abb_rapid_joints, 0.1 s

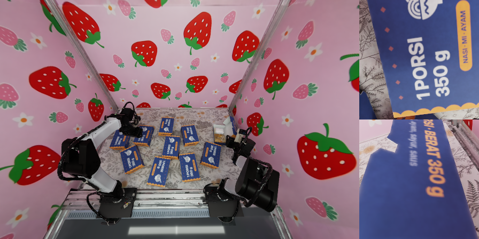R joints -32 78 19 31 -26 2, 326 -425 108, 91 -6 -42, -17 -95 -25, 43. L joints -7 98 76 -56 1 6, 351 259 118, 20 -5 -98, -23 -97 0, 74. Camera -73 -51 800, 64 -1 -77, -1 -100 0
T_ROB_R: MoveAbsJ [-31.9,77.7,19.2,30.7,-26.1,2.4], vmax, fine, tool0;
T_ROB_R: g_MoveTo 42.6;
T_ROB_L: MoveAbsJ [-7.3,98.4,75.8,-55.7,1.1,6.2], vmax, fine, tool0;
T_ROB_L: g_MoveTo 73.5;

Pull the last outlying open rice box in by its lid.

T_ROB_R: MoveAbsJ [-32.0,77.5,19.2,29.7,-26.8,2.2], vmax, fine, tool0;
T_ROB_R: g_MoveTo 74.2;
T_ROB_L: MoveAbsJ [-8.0,98.0,74.8,-54.6,2.6,9.9], vmax, fine, tool0;
T_ROB_L: g_MoveTo 89.8;
